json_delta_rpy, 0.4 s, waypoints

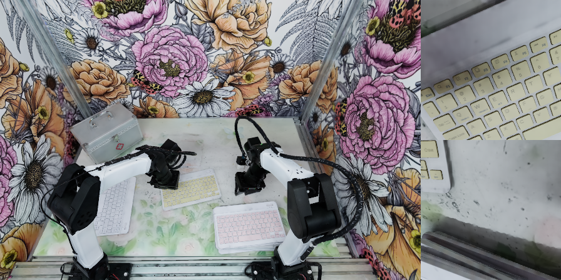R 261 -188 85, -9 31 -95, 18 -93 -32, 40. L 301 91 62, 9 -13 -99, -17 -98 11, 40. Camera -147 -66 877, 65 0 -76, -1 -100 0

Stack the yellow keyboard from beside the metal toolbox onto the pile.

{"right": {"position": {"x": 53.2, "y": 50.5, "z": -10.6}, "rotation": {"roll": 1.0, "pitch": 0.0, "yaw": 0.8}}, "left": {"position": {"x": -5.5, "y": 27.9, "z": 6.4}, "rotation": {"roll": -8.4, "pitch": 4.7, "yaw": 12.4}}}
